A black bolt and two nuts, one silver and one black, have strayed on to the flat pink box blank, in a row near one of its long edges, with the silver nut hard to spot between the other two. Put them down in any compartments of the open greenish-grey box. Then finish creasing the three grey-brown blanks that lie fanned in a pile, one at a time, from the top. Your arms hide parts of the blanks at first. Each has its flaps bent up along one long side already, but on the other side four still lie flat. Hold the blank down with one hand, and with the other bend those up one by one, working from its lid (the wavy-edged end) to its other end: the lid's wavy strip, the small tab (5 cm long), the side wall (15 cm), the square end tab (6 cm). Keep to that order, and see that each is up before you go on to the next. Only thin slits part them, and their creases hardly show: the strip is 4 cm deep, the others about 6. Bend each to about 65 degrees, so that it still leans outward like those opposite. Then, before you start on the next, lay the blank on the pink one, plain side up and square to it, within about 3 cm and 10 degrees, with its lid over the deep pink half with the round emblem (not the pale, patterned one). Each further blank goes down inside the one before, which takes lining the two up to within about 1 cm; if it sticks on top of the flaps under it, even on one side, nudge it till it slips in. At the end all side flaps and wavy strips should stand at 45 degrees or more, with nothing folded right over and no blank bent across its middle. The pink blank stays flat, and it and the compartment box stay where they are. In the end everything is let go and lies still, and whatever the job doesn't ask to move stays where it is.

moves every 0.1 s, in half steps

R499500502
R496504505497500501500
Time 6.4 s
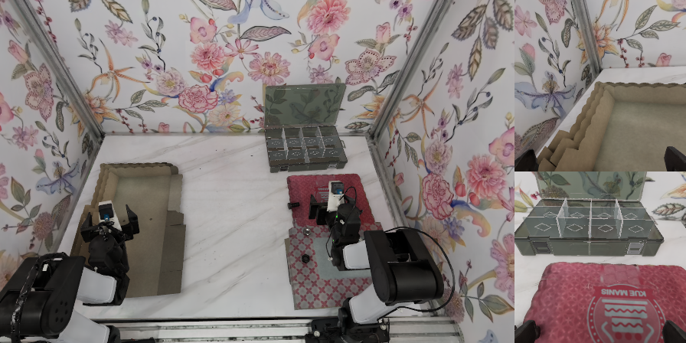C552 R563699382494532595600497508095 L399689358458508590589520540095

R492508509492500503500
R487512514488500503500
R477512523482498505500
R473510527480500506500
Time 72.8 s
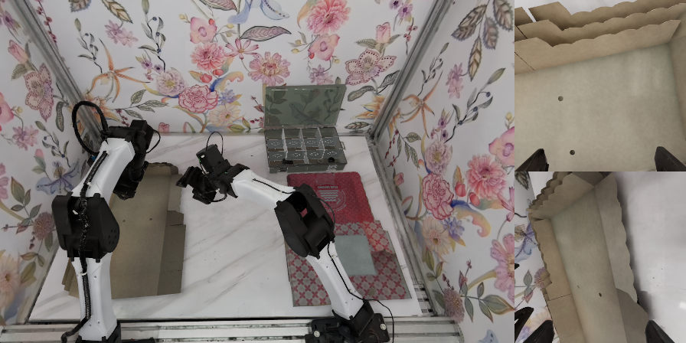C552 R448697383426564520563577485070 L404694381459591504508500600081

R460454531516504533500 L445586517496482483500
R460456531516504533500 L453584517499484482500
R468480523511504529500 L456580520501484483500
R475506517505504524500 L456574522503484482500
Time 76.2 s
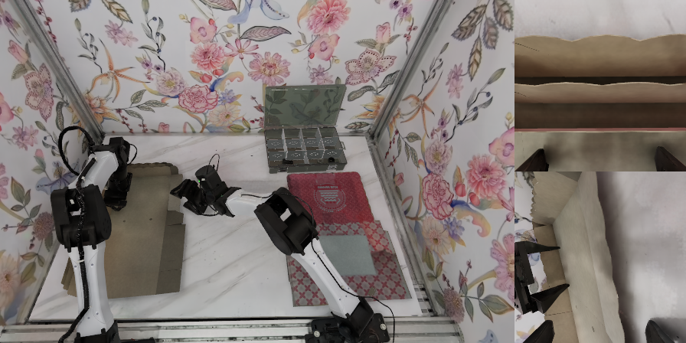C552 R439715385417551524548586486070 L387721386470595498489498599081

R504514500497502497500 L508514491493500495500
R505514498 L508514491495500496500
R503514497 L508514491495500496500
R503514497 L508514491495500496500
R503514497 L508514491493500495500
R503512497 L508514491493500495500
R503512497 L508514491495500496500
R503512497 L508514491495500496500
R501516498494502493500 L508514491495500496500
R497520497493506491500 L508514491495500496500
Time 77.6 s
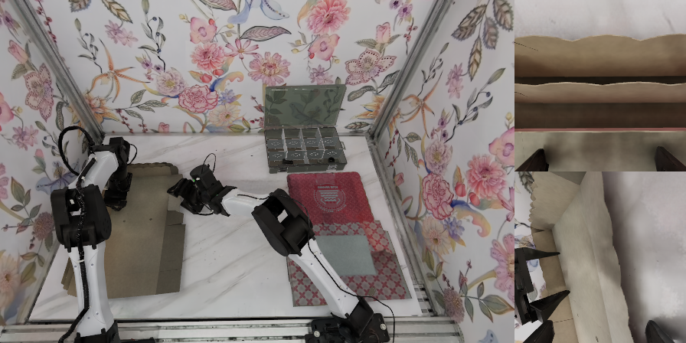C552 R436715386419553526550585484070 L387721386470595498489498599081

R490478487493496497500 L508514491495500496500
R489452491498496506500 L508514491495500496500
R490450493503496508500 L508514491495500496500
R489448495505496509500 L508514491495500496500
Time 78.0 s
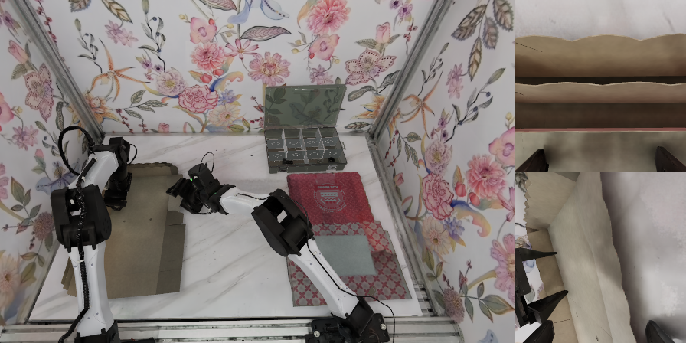C552 R435715386420555525552584482070 L387721386470595498489498599081

R489448495505496509500 L508514491495500496500
R489448495505496509500 L508514491495500496500
R489448495505496509500 L508514491495500496500
R489448495505496509500 L508514491495500496500
R489448495505496509500 L508514491495500496500
R489450495505496509500 L508514491495500496500
R490450498505496509500 L508514491495500496500
R491452500505498509500 L508514491495500496500
R494454504505498509500 L508514491495500496500
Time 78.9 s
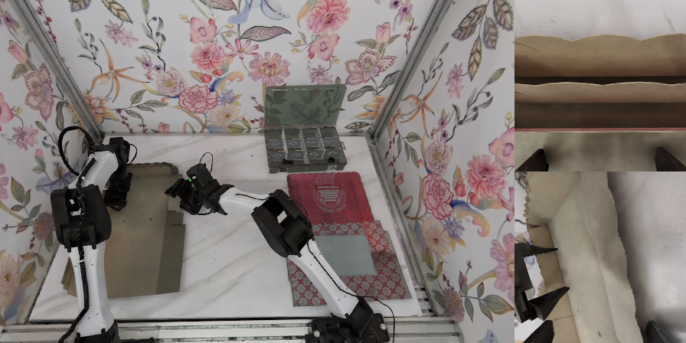C552 R435713384420555524552584482070 L387721386470595498489498599081

R495460507505500509500 L508514491495500496500
R495472507504500506500 L508514491495500496500
R497486507 L508514492495500496500
R498496506 L508514491495500496500
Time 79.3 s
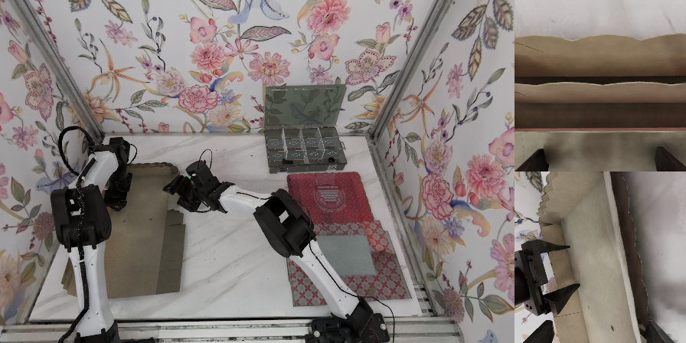C552 R434709384419553524550585483070 L387721386470595498489498599081

R498498506 L508514491495500496500
R498500504 L508514491495500496500
R498500504 L508514492495500496500
L508512492495500496500
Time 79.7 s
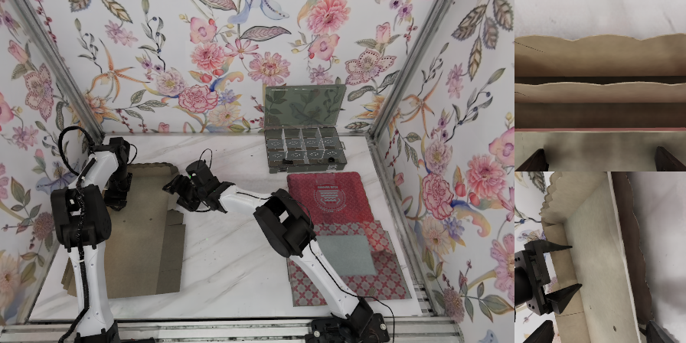C552 R434708385418552524549585484070 L387721386470595498489498599081

L508512492495500496500
R499504502 L508514491495500496500
R500506500 L508514492495500496500
R500506500 L508512492495500496500
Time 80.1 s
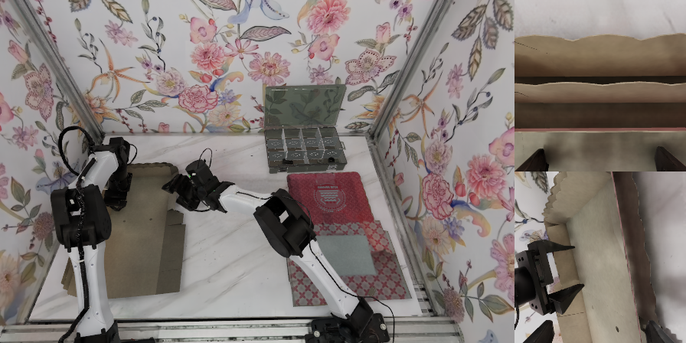C552 R433708385418551525549586484070 L387721386470595498489498599081

R502510501 L508514492495500496500
R503510499 L508512492495500496500
R496508498 L508514492495500496500
R488506497498502499500 L508514492495500496500
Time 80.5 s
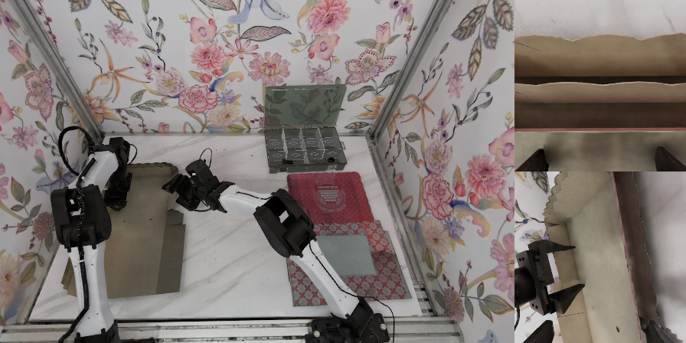C552 R433707385417551525548586485070 L387721386470595498489498599081

R486504498 L508514492495500496500
R484510497498504499500 L508512492495500496500
R485522494 L508512492495500496500
R491532492495500496500 L508514492495500496500
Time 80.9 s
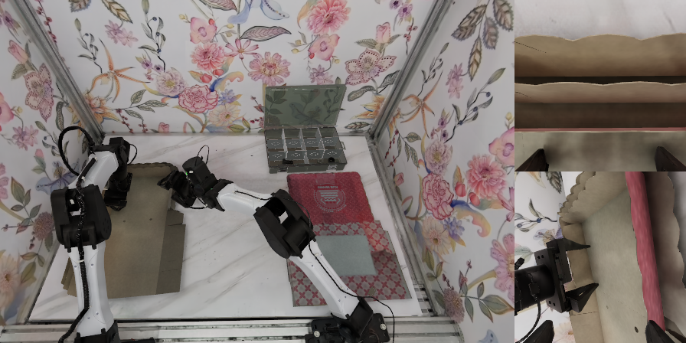C552 R430702385416547526545588486070 L387721386470595498489498599081

R494538493496500494500 L508512492495500496500
R500546496497500492500 L508514492495500496500
R502548496495500491500 L508514492495500496500
R502548496495500491500 L508512492495500496500
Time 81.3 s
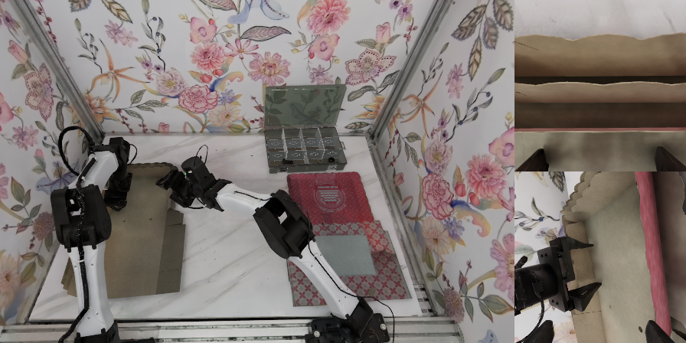C552 R430701385415547525545588486070 L387721386470595498489498599081

R503546497497500492500 L508512492495500496500
R504546495497500492500 L508512492495500496500
R504542495497500492500 L508512492495500496500
R504532495496500494500 L508512492495500496500
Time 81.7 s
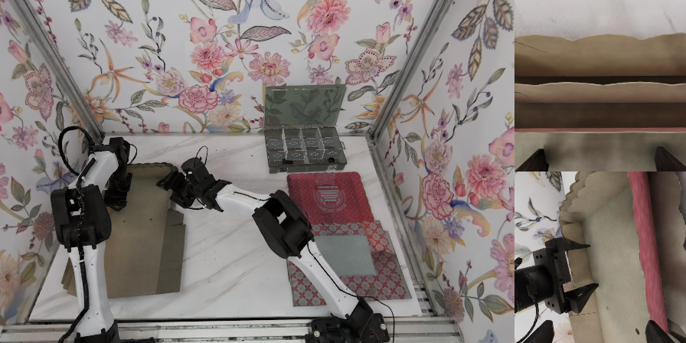C552 R429703385416547525545588486070 L387721386470595498489498599081

R504532495496500494500 L508514492495500496500
R504530495496500494500 L508512492495500496500
R504530495496500494500 L508512492495500496500
R506530496496500494500 L508512492495500496500
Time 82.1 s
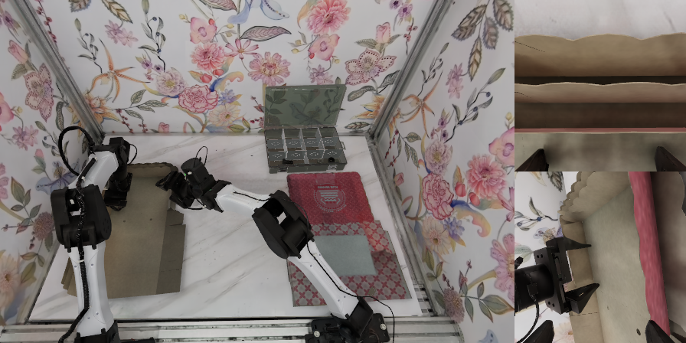C552 R429703385415547525545588486070 L387721386470595498489498599081

R506530496496500494500 L508512492495500496500
R506528496496500494500 L508512492495500496500
R508528497496500494500 L508512492495500496500
R508528497496502494500 L508512492495500496500
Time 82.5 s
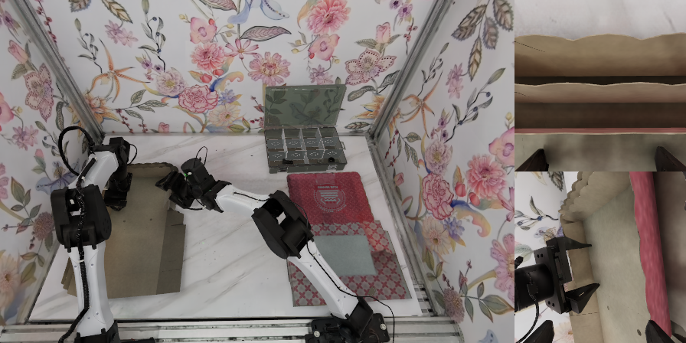C552 R429703385415546525544589487070 L387721386470595498489498599081

R508528497494502493500 L508514492495500496500
R508528497495502491500 L508512492495500496500
R508526497495502491500 L508512492495500496500
R508526497495502491500 L508512492495500496500
R508526497494502493500 L508512492495500496500
R510526498494502493500 L508512492495500496500
R508526497494502493500 L508512492495500496500
R537502494503492499500 L508512492495500496500
R564478493510484507500 L508512492495500496500
R588488488504486500500 L508514492495500496500
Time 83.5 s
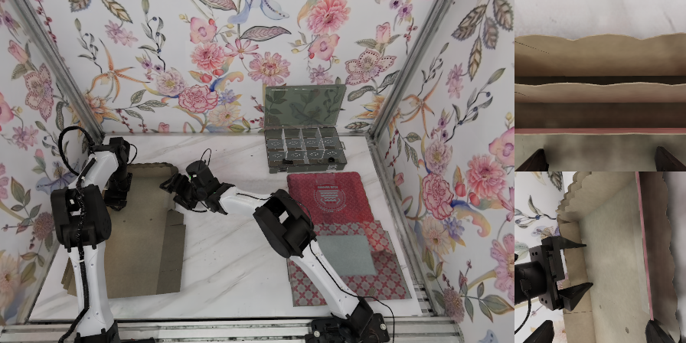C552 R435709384416549524547587488070 L387721386470595498489498599081

R592484488497488497500 L508514492495500496500
R572432494503492503500 L508514492495500496500
R556438487502494496500 L508512492495500496500
R538456482500496491500 L508512492495500496500
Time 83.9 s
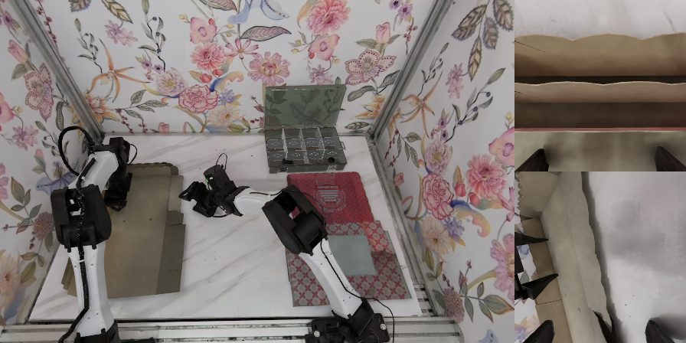C552 R447715382420556519554583485070 L387721386470595498489498599081

R517462477500494491500 L508512492495500496500
R508468471500492491500 L508512492495500496500
R508476466500492491500 L508512492495500496500
R505480459498490490500 L508512492495500496500
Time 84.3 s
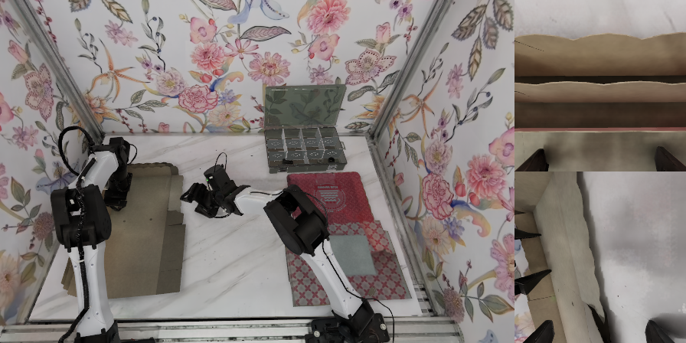C552 R448715380421559518558581487070 L387721386470595498489498599081

R500484454498490490500 L508512492495500496500
R497488453497490492500 L508512492495500496500
R493492462494494493500 L508512492495500496500
R492496468493498495500 L508512492495500496500
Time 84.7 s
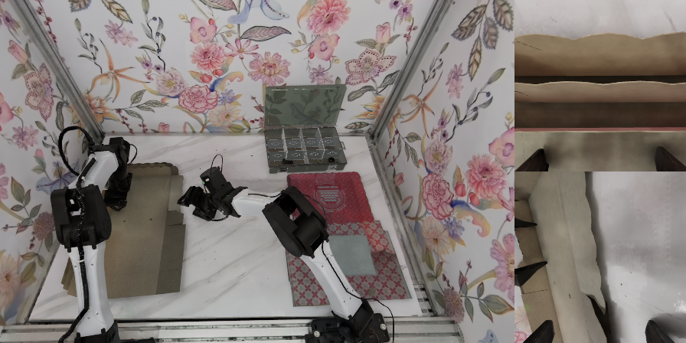C552 R447715377422561515560579490070 L387721386470595498489499599081

R497496477493500497500 L508512492495500496500
R494496480493500497500 L508512492495500496500
R491496481493500497500 L508512492495500496500
R485496480493500497500 L506512492495500496500
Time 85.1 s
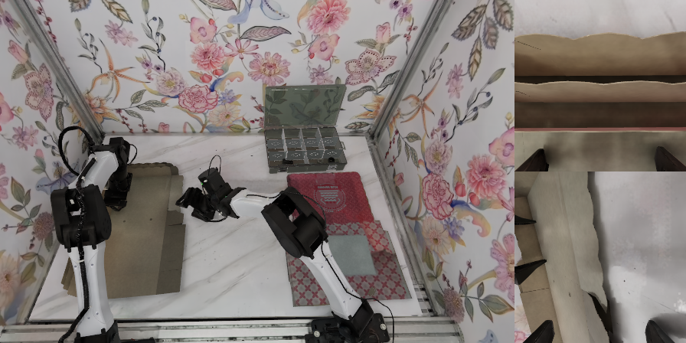C552 R446715375422561515561579490070 L387721386470595498489499599081

R482496481493500497500 L506512492495500496500
R487494484492500499500 L508512492495500496500
R493494486494500499500 L508512492495500496500
R498494488 L506512492495500496500
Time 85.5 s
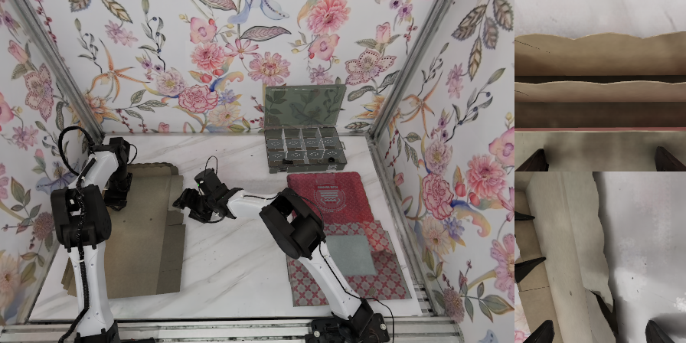C552 R444715374423562514561579490070 L387721386470595498489499599081

R498494488 L506512492
R498494488 L507512494
R498494488 L505512493
R498494488 L506512492
R498494490 L505512493
R498494490 L505512493
R499492493 L505512493
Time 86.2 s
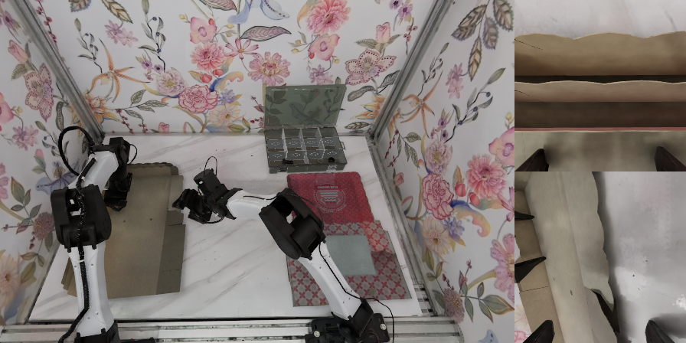C552 R443715374423562514561579489070 L387721386470595498489499599081

R500492496 L505512493
R501492498 L505512493
R501492498 L505512493
R501492498 L505512493
R501494498 L505512493
R501494498 L505512493
R500494500 L505512493
R502494501 L505512493
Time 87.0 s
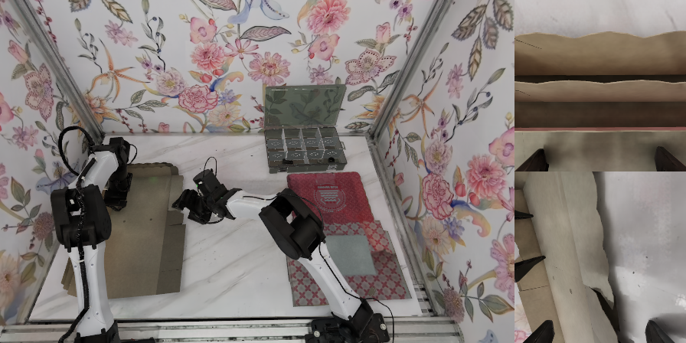C552 R443715373423562513561578489070 L387721386470596498489499599081

R501494503 L505512493
R501494503 L505512493
R500494504 L505512493
R500494504 L505512493
R494480519504504511500 L505512493
R488468534507510518500 L505512493
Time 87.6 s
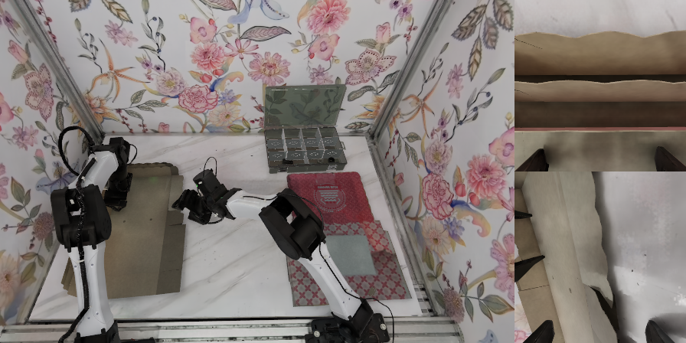C552 R443715373423563513561578487070 L387721386470596498489499599081

R485456546509514526500 L505512493
R479446558514518532500 L505512493
R479446567518520534500 L505512493
R484446578520520535500 L505512493
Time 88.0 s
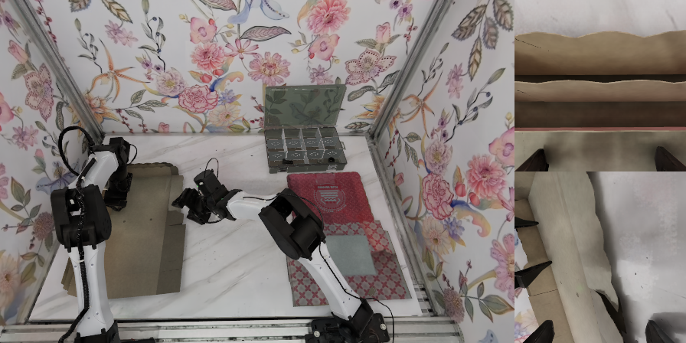C552 R442714375421559516557580482070 L387721386471596498489499599081

R489464576520516528500 L505512493
R492480569520512524500 L505512493
R492492553517508516500 L505512493
R491498540515506511500 L505512493
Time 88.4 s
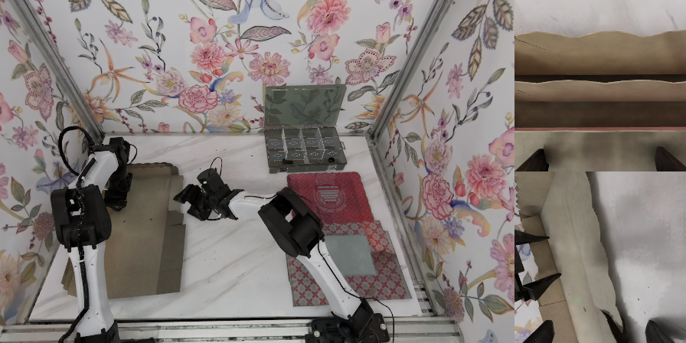C552 R443715379419555520552583481070 L387721386471596498489499599081

R495508533512506507500 L505512493
R496514529511506505500 L505512493
R491514526509504504500 L505512493
R487516525507504503500 L505512493
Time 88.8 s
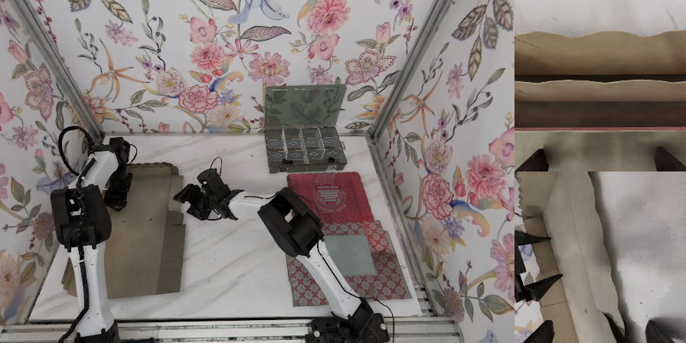C552 R442715380419555521551584481070 L387721386471596498489499599081

R483518523508504501500 L505512493
R484520521506504501500 L505512493
R488516519508504501500 L505512493
R489514515507502503500 L505512493
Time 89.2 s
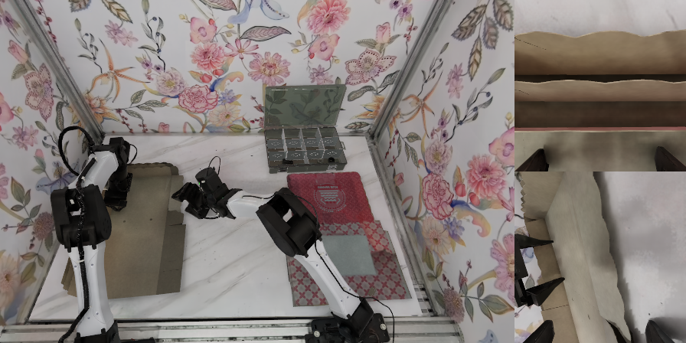C552 R441715381419554522551584482070 L387721386471596498489499599081

R492514514507502503500 L505512493
R492514514507502503500 L504512495
R492514514507502503500 L504512495
R494514515507502503500 L505512493
R494514513506502502500 L504512495
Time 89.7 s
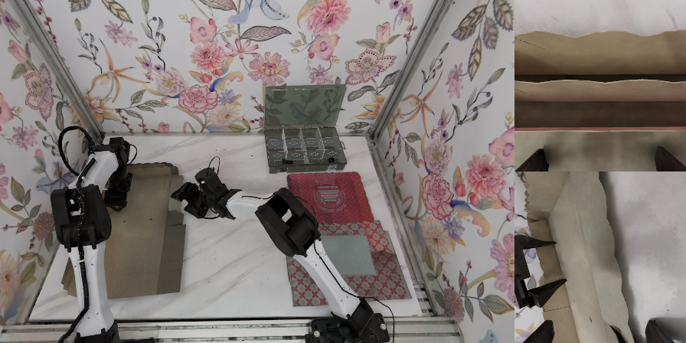C552 R440715382418552523549585483070 L387721386471596498489499599081

R498514510 L504512495
R502514505 L504512495
R506516502 L504512495
R506516502 L504512495
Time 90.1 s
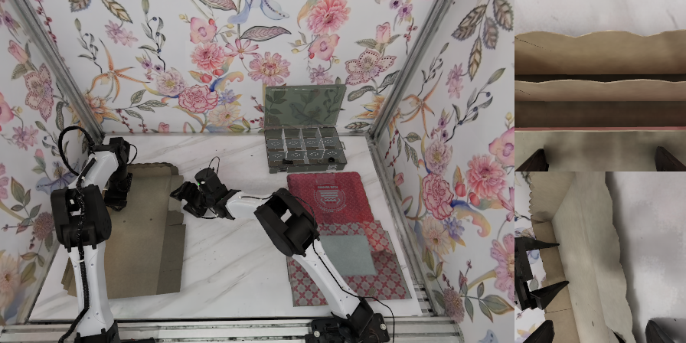C552 R439715383417551524548586484070 L387721386471596498489499599081

R506514502 L504512495
R506514501 L504512495
R506514501 L504512495
R506514501 L504512495
R506514501 L504512495
R506514501 L504512495
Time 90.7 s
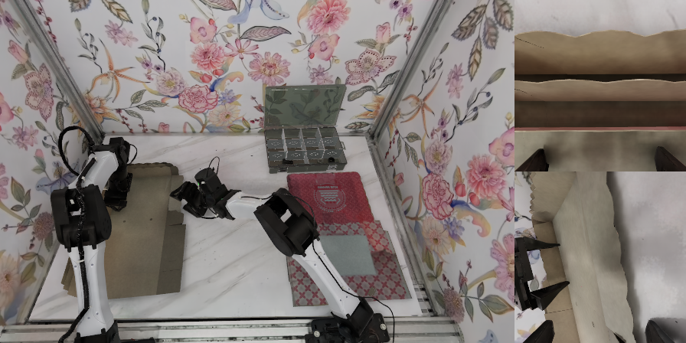C552 R439715383417550524548586485070 L388721386471596498489499599081

R506514501 L504512495
R504512500 L504512495
R504510500 L504512495
R504510500 L504512495
R504510500 L504512495
R503510497 L504512495
R503510497 L504512495
R505510498 L504512495
R504510500 L504512495
R504510500 L504512495
R505510498 L504512495
R499516497498502495500 L504514495
R494520498495504491500 L505516493
R489524495493504491500 L505516493
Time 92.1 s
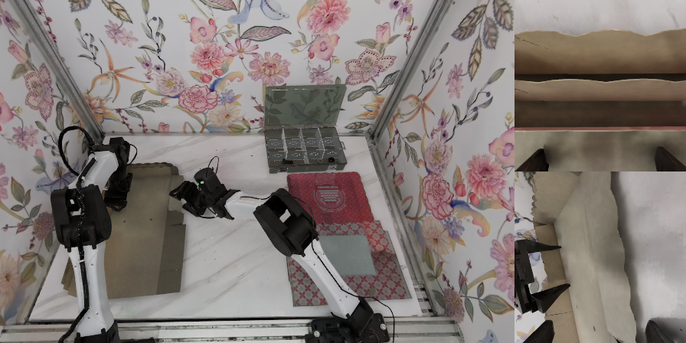C552 R438715384417550525548587485070 L388721386471596498489499599081

R486528487491502490500 L505516493
R488520482489500491500 L505516493
R490510478489498491500 L505516493
R492498479490498493500 L505516493
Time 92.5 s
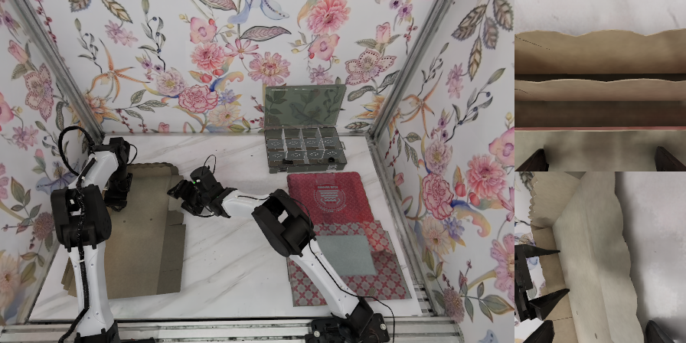C552 R436715385419553526550585484070 L388721386471596498489499599081

R492488479492496499500 L505516493
R490480478495496502500 L505516493
R489472480494496504500 L505516493
R489468480496494505500 L505516493
R489462480496494505500 L505516493
R486456481497494507500 L505516493
R486452483499494508500 L505516493
R485448485500494509500 L505516493
R485448485500494509500 L505516493
R485450485500494509500 L505516493
R485450485500494509500 L505516493
R485450485500494509500 L505516493
R485450485500494509500 L505516493
R485448485500494509500 L505516493
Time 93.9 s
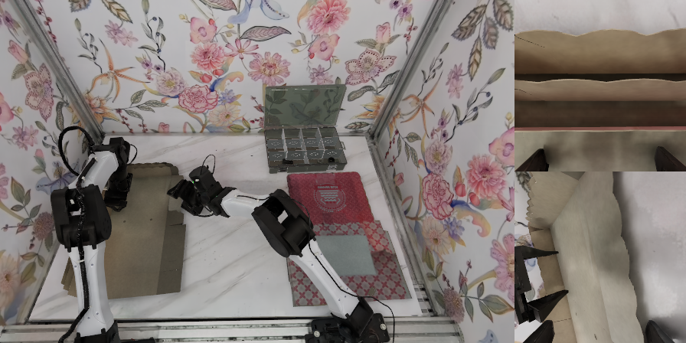C552 R436715385420554526551584484070 L388721386471596498489499599081

R485450485500494509500 L505516493
R486452487500496509500 L505516493
R487456494502496510500 L504516495
R489456500504498511500 L505516493
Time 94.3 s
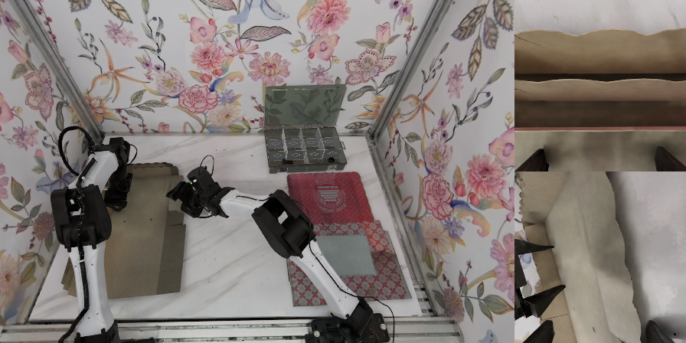C552 R436715382421556524553583481070 L388721386471596498489499599081

R489456504506498511500 L505516493
R488458508508500512500 L504516495
R490458509508500512500 L505516493
R489458510509500510500 L504516495
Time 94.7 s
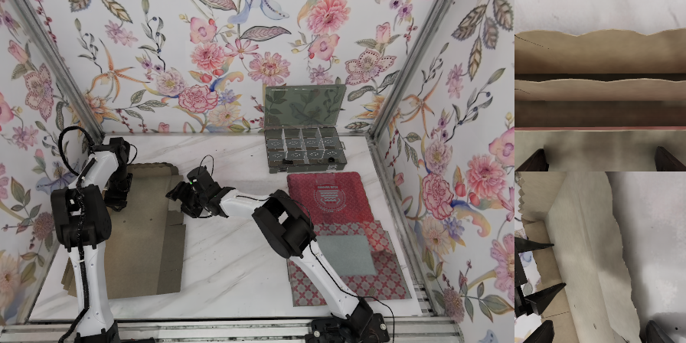C552 R436714381421556523553583481070 L388721386471596498489499599081

R491462511509500510500 L504516495
R492470509509500510500 L504516495
R493482510508500508500 L504516495
R497494507 L504516495
